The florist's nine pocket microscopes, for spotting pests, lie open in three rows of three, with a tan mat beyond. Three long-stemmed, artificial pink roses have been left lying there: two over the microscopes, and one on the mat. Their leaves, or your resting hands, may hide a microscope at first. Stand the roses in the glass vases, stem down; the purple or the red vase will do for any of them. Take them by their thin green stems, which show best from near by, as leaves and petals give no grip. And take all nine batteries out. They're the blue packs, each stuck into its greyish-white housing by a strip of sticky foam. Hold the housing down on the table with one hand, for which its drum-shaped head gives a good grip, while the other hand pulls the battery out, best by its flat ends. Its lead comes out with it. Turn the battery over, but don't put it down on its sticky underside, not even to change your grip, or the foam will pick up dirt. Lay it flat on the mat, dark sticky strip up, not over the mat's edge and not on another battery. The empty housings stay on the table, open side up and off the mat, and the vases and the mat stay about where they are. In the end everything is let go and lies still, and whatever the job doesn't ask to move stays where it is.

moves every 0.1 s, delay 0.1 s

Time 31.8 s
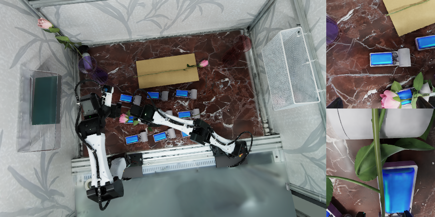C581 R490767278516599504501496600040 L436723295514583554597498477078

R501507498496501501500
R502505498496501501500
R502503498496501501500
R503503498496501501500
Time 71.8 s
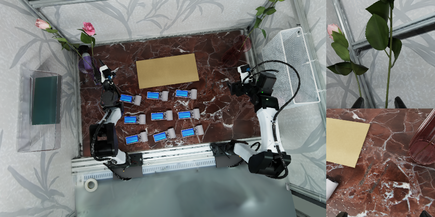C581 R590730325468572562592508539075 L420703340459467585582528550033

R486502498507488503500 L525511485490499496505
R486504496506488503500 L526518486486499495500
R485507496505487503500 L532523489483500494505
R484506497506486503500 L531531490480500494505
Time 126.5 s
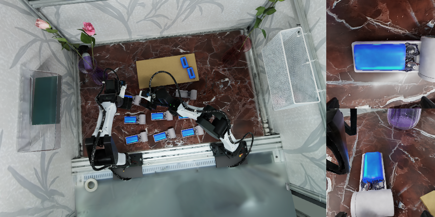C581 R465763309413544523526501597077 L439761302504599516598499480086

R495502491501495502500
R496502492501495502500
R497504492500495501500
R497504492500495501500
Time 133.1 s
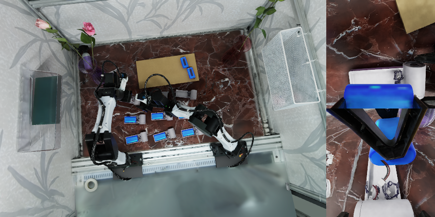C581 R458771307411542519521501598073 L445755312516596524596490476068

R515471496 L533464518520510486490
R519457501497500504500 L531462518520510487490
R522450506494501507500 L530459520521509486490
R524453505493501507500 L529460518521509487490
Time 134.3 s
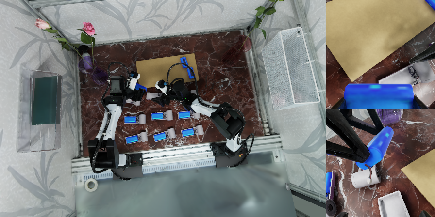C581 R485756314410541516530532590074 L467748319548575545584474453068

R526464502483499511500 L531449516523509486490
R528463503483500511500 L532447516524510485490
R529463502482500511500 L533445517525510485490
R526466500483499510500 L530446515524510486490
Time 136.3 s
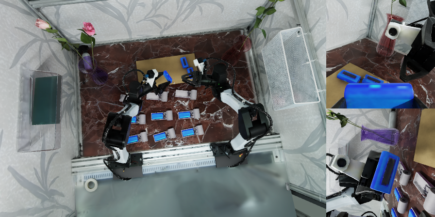C581 R523733329402516512517598512074 L504735331587504549548474416068

R497474494493500507500 L516456500523507490490
R498476495496500506500 L512459499520506492490
R495475495495500507500 L508460498518505494490
R493475494494501507500 L505462498516504495490
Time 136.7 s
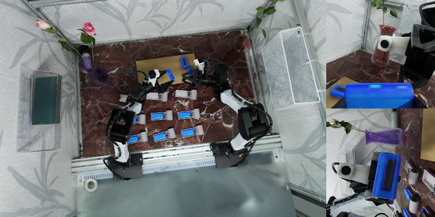C581 R523731329402513513513599500074 L508733332589493546543479412068

R491474494492502508500 L504466499515503496490
R492477495493502507500 L504469499513503497490
R495478496497501506500 L504471499512502497490
R497479497501501504500 L503475499510502498490
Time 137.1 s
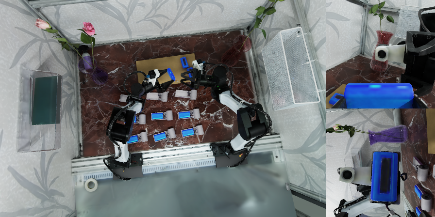C581 R521729328401509513508599488074 L508729332589489544542483411068

R498481497503500503500 L502482498507501499490
R498483497504500503500 L501490498504501499490
R498482496505499503500 L500493499
R498483496505499502500 L500494500
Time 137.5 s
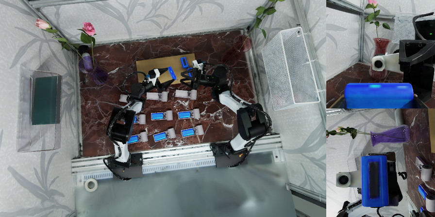C581 R520728328401508513506599486074 L509725331590485541540489409068

R499487497504499501500 L500496500
R500492498503500501500 L499497501
L499498500
hold
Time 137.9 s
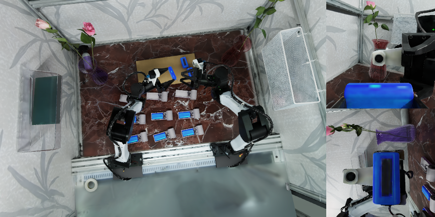C581 R520723327401506513504599490074 L509725331590484541539489409068

R500503500 L500498500
R500503500
R500503500
R500503500
R500502501
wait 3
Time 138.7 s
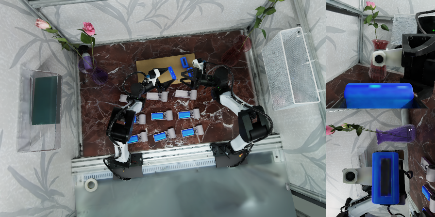C581 R520724327401506513504599490074 L509724331590484541539490409068

hold
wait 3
R492502506500500499491
R485503511500500498491
R483504512500500498495
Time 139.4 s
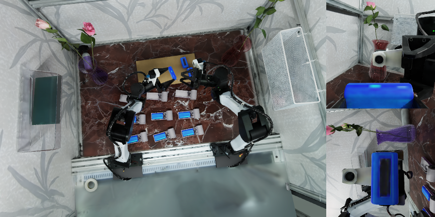C581 R519724327401506513504599490068 L509724331590484541539489409068

R484504511500500498494
R487505509500500498494
R488504508
R490504507
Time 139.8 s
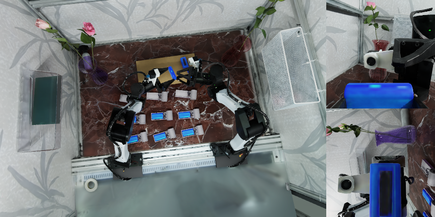C581 R514724330401507512506599490061 L509724331590484541540489409068

R491503505500501499494
R491503506500501499494
R490503505
R490502506
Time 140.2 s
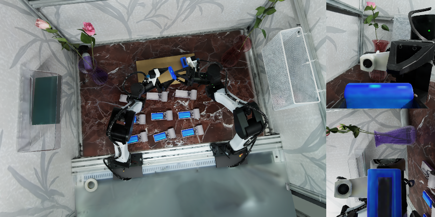C581 R512724330401507513506599491055 L509724331590484541540489409068

R492503505
R494502505
R496502505
R497502505
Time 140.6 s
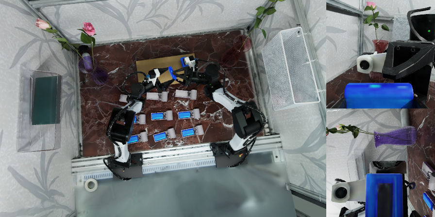C581 R510725331401507513506599491055 L509724331590484541540489409068

R498502504
R498502504499500499460
R498502503499500499460
R498501503500500499464
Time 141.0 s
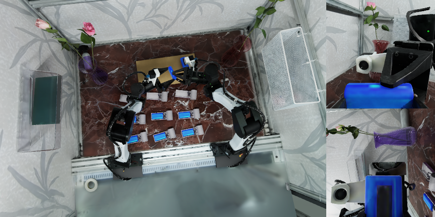C581 R509725331401508513506599490037 L509724331590484541540489409068

R499501502500500499464
R499501502500500500464
hold
hold
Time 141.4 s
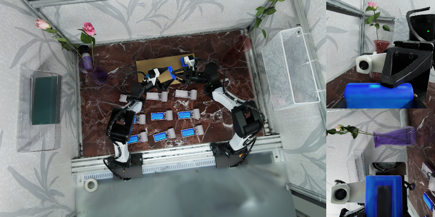C581 R509725331401508512507599490037 L509724332589484542540489409068

L501501499
hold
L501501499500500501519
L501500499500500501519
L500500499500500500514
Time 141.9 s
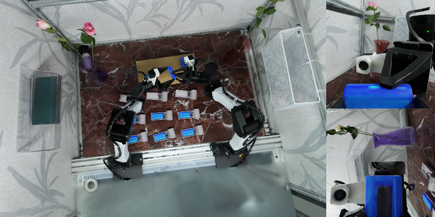C581 R509726332401509513507599489037 L509724331589484542540489409078

R501494498 L498502501
R501492497 L498503501
R501493497 L498503501
R509497498504499496490 L486506493498498502500
R518501500506500491490 L474509485496497503500
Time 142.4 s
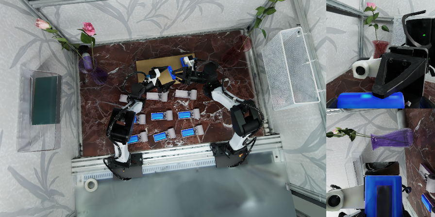C581 R509727332401509514508599488037 L509723331590484541540489409085

R523503500507500488490 L469511479495497504500
R521506505509501484490 L474508478491494506500
R517511508511501480490 L484510477487492509500
R512516508511500476490 L494513476483489511500
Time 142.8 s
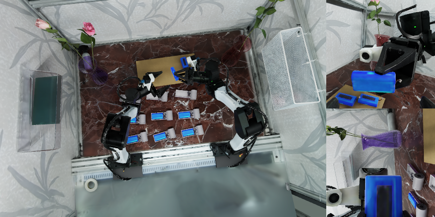C581 R513730333403520514520598495037 L501725324589490545544485411086

R512521506511500474490 L498517480480487513500
R513524504510500473490 L502526482477486514500
R514527504510500472490 L501533483474485515500
R513529504509500471490 L499538483473484516500
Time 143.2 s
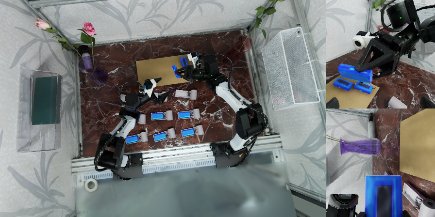C581 R516735337410540519542591506037 L502722315584504554553480418086

R511530503509500471490 L498540482472483516500
R511533504508499471490 L498540480472483517500
R513537504507500471490 L497540479472483517500
R514539506507501470490 L497539479473483517500
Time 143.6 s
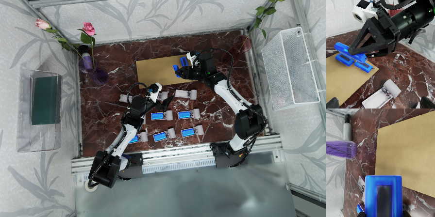C581 R518740339423559526563575517037 L504726308575526560566472430086

R515537506507501470490 L498533480474482516500
R513534507508501471490 L501527481475481515500
R514532508508501471490 L501524481476481515500
R515532509508501471490 L503525480477481515500
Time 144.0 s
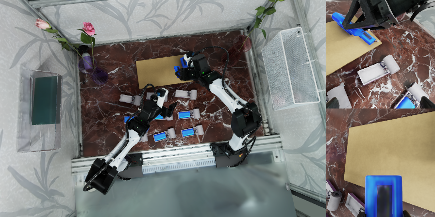C581 R520748341442574533581554523037 L508734299562551560578469445086

R516531509508502471490 L503527478477480516500
R516532510508502471490 L506532477477480516500
R517533509509502471490 L508537477476480517500
R518540510508502473490 L508539477477480518500
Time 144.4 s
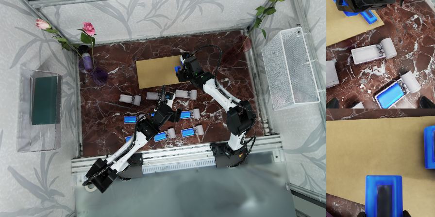C581 R522756344462583540592528527037 L514737291549568555587470460086

R519545510508502475490 L508537477478480517500
R516537510506502481490 L501529483483483514500
R513531507504502487490 L499527483484484514500
R511525503503502492490 L499526484485485514500
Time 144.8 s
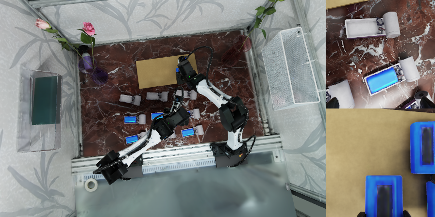C581 R524766346479586546595507529037 L521743285535581546593474474086

R508523501502502494490 L503525483486486513500
R507521498500502495490 L499521487490489511500
R506519497499502496490 L495520489491490511500
R506515496498501497490 L495518491492491511500
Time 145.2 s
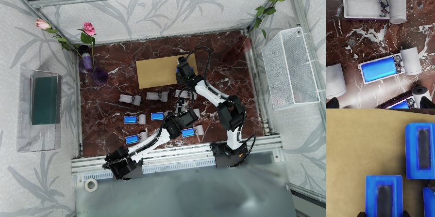C581 R526770348484585550596501528037 L524748280524589538597479487086

R507513496498501497490 L498517492493492510500
R507514495498501497490 L498517491493493510500
R507514495497501497490 L496517492493493510500
R507513495497501497490 L496516493494493510500
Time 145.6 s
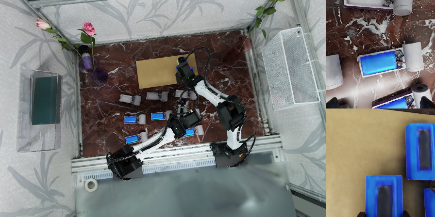C581 R526771348485585550596501528037 L526749277519592534598483493086

R505509497498501498490 L496516493494494509500
R504504497 L496516492494495509500
R502501499 L494515494495496508500
R501500499 L494513496496496507500
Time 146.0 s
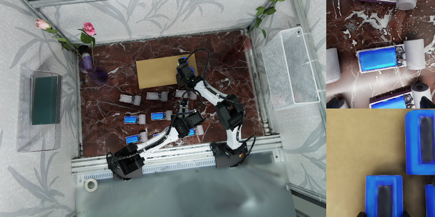C581 R527774347486586549596499528037 L527751276515594531599485497086

L493512496497497507500
L494512497497497507500
L495512497498498506500
L494512498498498506500
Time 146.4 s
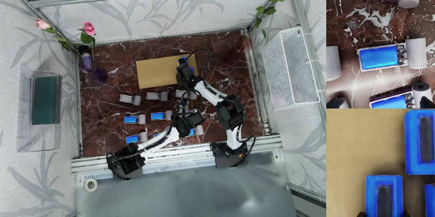C581 R527774347487586549596499528037 L527751276514594530599486498086

L494511498498498506500
L495506500499499504500
L497502501
L499499501
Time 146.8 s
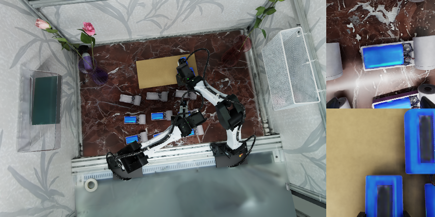C581 R527774347487586549596499528037 L526754275509596528600490500086

L499498501
hold
hold
hold
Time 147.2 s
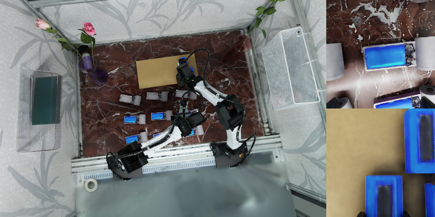C581 R527774347487587548596499528037 L526754275508595529600491500086

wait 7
R500499500500500500514 L502501500500499500500
R500499500500500500514 L503503500499499501500
R500495501500500500513 L504504501498498502500
R500491501 L504507500496497503500
R500479500 L503513499495497504500
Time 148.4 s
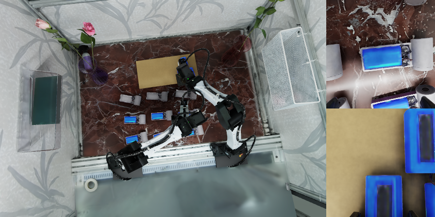C581 R527774347487587548596499528050 L527753276509595529600490500086

R500466499 L500516497494497505500
R501451496503495503500 L499516496494497505500
R502439493506491506500 L500514496494497504500
R502440490506488508500 L501513496495498503500
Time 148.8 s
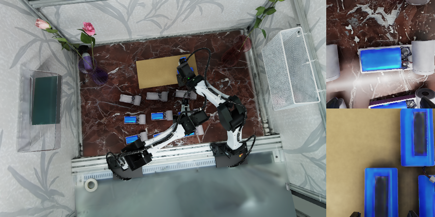C581 R528771345488588546596498528050 L528754276506596527600493502086

R506457480505482508500 L501513496494498503500
R511475473504478508500 L501514496494498503500
R515489467504475509507 L502515496493497504500
R512490468507473511507 L501516495493497504500
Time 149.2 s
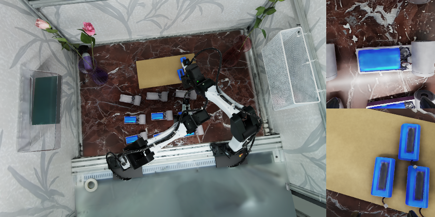C581 R532757338475584549591503541051 L530756277504597525600494504086

R507487470510472514508 L501516495493497504500
R503484472512471515500 L500516495493497504500
R502483472512470515506 L500516495493497504500
R502483471513470516500 L501516495492496504500
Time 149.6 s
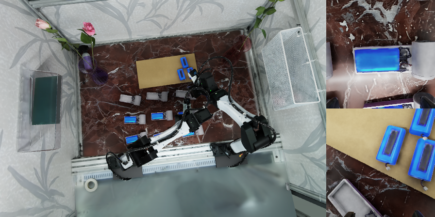C581 R539759327460581544581509557060 L531757277502597523600496506086

R503484469513469516505 L499514495493497504500
R504486467513469516500 L497512495494498504500
R503486466513469515505 L495511495495498503500
R504486463513468515500 L495510495496498503500
